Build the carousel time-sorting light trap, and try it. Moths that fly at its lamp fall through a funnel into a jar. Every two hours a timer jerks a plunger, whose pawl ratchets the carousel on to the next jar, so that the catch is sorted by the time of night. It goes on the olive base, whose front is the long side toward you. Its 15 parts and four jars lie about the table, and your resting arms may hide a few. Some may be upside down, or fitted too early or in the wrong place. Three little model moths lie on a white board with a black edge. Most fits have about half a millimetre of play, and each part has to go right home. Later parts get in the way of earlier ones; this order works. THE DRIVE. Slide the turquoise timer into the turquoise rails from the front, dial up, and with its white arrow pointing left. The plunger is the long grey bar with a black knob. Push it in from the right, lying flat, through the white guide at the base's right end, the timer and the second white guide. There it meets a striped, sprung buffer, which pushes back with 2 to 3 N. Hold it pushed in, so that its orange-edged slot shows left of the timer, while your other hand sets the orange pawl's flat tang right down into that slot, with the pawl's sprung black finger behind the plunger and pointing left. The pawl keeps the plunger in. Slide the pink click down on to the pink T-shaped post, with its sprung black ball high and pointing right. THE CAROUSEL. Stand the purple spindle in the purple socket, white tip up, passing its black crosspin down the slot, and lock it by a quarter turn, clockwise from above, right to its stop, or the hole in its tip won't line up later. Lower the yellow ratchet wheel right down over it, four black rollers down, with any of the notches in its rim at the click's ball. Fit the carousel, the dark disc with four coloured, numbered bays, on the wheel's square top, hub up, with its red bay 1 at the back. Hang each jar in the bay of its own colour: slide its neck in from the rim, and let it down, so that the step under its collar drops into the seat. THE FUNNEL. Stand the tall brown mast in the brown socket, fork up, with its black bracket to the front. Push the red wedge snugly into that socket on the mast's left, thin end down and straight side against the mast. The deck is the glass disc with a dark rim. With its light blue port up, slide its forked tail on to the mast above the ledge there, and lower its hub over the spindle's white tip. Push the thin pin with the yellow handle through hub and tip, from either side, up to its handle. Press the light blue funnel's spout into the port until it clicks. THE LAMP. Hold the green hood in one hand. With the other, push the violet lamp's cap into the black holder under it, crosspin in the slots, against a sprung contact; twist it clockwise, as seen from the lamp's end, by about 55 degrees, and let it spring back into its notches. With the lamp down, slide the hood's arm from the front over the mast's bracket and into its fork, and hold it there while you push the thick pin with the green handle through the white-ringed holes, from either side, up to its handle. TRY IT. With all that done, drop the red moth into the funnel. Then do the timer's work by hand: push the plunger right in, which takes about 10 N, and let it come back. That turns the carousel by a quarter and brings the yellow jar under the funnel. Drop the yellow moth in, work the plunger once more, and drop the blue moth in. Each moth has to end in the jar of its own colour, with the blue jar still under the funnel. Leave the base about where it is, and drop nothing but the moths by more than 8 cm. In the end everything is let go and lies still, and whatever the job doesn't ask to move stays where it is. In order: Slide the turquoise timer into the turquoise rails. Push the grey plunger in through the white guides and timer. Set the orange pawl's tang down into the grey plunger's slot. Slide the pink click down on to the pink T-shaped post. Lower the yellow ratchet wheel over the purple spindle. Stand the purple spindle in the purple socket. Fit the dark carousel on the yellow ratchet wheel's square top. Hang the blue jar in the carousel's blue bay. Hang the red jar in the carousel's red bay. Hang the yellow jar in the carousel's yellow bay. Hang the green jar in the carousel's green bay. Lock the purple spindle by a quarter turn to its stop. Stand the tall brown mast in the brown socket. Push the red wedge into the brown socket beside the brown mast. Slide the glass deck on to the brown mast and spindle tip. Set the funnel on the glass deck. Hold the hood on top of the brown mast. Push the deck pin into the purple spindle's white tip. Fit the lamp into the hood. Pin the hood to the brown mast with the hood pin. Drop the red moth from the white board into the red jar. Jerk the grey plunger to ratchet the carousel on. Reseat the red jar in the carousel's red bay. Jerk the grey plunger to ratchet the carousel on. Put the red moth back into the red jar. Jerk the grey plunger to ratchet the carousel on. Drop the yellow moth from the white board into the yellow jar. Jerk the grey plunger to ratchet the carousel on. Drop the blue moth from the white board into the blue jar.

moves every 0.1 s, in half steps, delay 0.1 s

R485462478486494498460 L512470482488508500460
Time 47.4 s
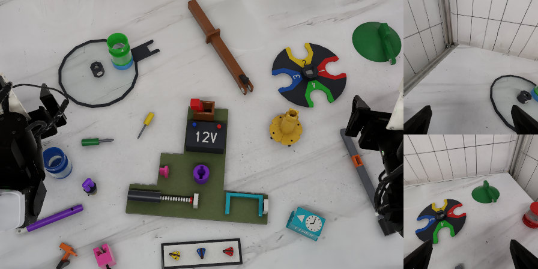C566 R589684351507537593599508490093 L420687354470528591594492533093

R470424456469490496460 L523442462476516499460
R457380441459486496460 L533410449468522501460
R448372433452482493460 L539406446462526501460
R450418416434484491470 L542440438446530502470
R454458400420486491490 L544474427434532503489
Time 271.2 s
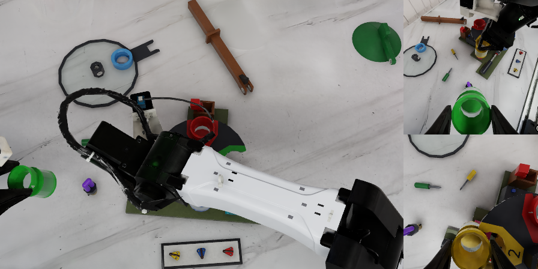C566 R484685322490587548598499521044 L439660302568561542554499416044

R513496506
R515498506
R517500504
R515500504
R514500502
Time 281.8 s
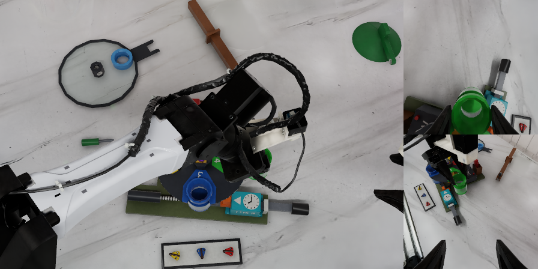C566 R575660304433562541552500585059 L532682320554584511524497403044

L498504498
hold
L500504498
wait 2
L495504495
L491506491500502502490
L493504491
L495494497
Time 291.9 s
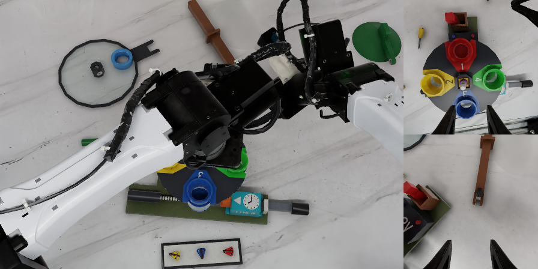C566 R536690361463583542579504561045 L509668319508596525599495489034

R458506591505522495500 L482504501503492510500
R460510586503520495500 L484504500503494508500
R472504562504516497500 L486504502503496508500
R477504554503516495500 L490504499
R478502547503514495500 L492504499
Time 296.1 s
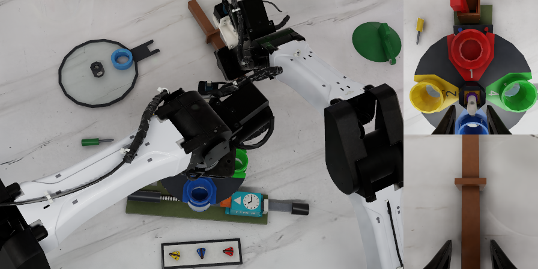C566 R520711390475585546588500548045 L507681320502597525600501492034

L504498516
L502498514
L502496514
L500498512
L499498510
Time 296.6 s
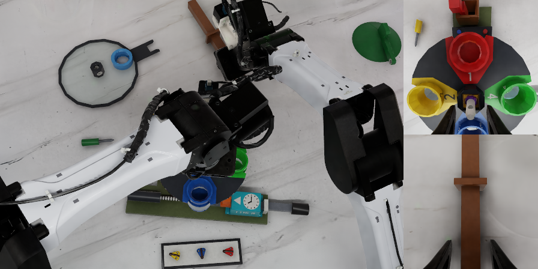C566 R520711390475585546588500548045 L507682321502597526600500492034

L501498506
hold
hold
hold
R500500500500500500460 L500498500500500500466
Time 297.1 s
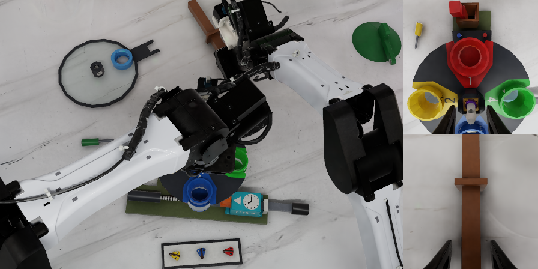C566 R520711390474585546588500548045 L507682322503596527600499492034

R500502500500500500460 L500498500500500500466
R500502500500500500477 L500498500500500500486
R500500500500500500481 L500498500500500500492
R500502500500500500481 L500498500500500500491
R500500500500500500481 L500498500500500500491
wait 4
L500498500500516500491
L500498500500532502491
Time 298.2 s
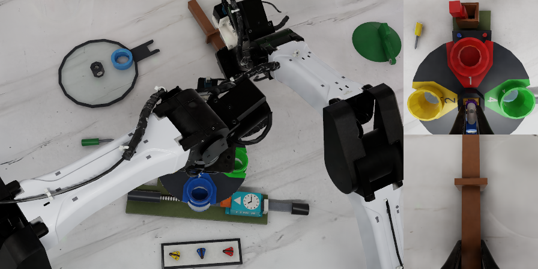C566 R520711390474585546588500548020 L507682322503596527600499491009

L500500500498546500491
L500500498500552500491
L499500496500556500491
L499500496500558500491
L499500496500560500491
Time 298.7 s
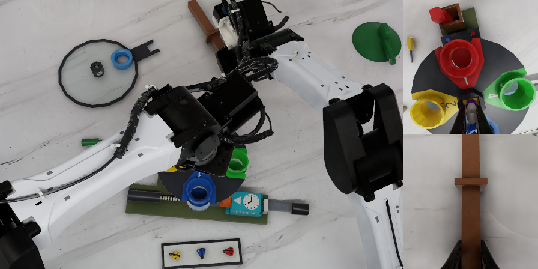C566 R520711390474585546588500548020 L507682321510597523593499463009

L499500496500560500491
L499500494500560500491
L499502494500560500491
L499502492502562500491
L501502492502562500491
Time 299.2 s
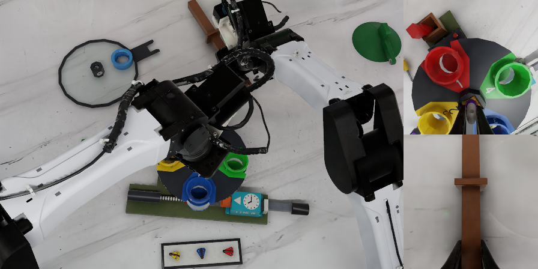C566 R520711390474585546588500548020 L507682321518597517575498434009

L501502492502562502491
L499502492500560500491
L499502494500560500491
L499502494500560500491
L499502494500560502491
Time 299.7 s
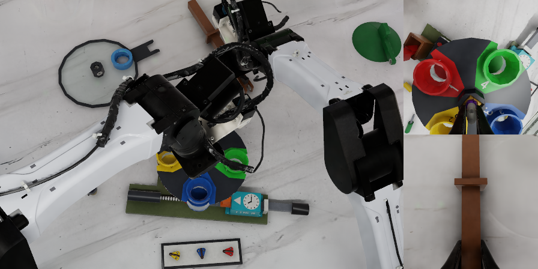C566 R520711390475585546588500548020 L506681321523597511548499412009

L499502494500560502491
L501502496500560502491
L499500496500560502491
L499502496498560502491
L499502496498560502491
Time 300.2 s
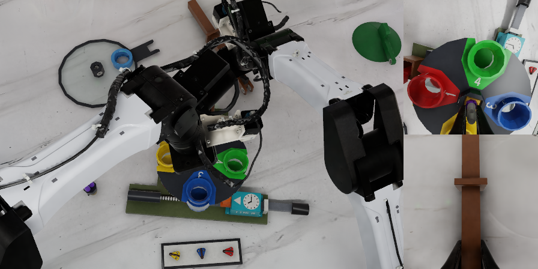C566 R520711390475585546588500548020 L506682321525597503514499401009

L499502496498560502491
L499502494500560500491
L499502494500560500491
L499502494500560500491
L500500500500500500491
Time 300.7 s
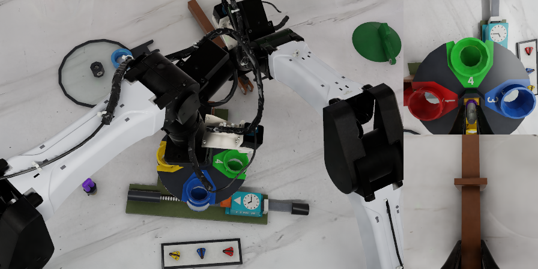C566 R520711390475585547588500548020 L505682321525597494483498401010

L500500500500500500491
hold
hold
L498500498500498500522
L498500498500498500522
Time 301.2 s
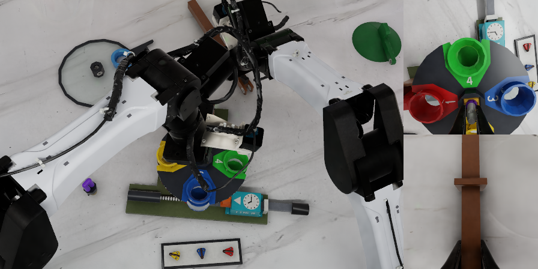C566 R520711390475585547588500548020 L505682321524597494483498402013

L500500498500498500518
hold
hold
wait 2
L502496498
L502496500
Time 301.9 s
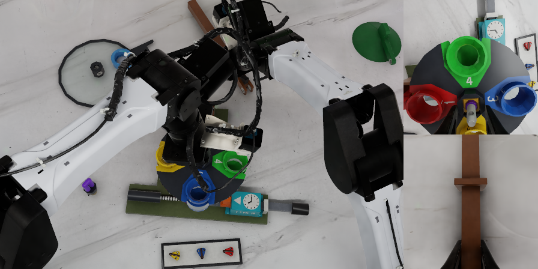C566 R520711390475585547588500548020 L505682321524597493483497401030

L502496500
L502494500
L502494500
L502494500
L502494498
L502496498
L502496500
hold
